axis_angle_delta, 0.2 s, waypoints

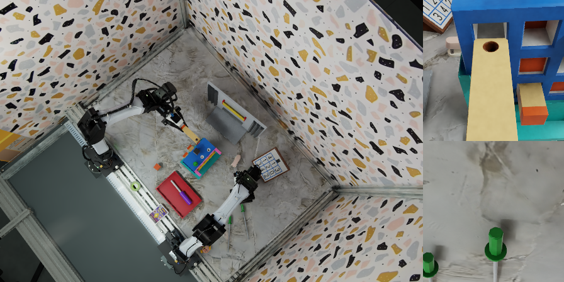R 359 -313 77, -21 -36 -91, 87 -50 -1, 35. L 370 118 182, 11 -91 -41, -99 -11 -2, 26. Camera 289 -169 1508, 10 12 -99, 76 -65 0

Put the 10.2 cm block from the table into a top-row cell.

right position: -0.1 0.0 0.0; rotation: 0.50 -0.73 -0.46 0.3; gripper: 3.6
left position: 0.0 -0.3 0.4; rotation: 0.13 0.48 0.87 1.2; gripper: 0.0
